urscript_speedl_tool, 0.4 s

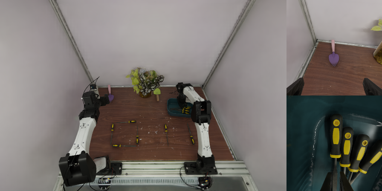R 331 868 600, 17 99 -2, 3 -2 -100, 15. L -318 622 525, -13 44 89, 99 -1 15, 93. Camera 897, -1 76 65, 100 2 0

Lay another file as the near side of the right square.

speedl(in_tool([0.000, -0.001, 0.028, 0.00, 0.00, 0.00]), a=5) # right
rq_move(218) # right
speedl(in_tool([0.000, 0.000, 0.000, 0.00, 0.00, 0.00]), a=5) # left
rq_move(0) # left
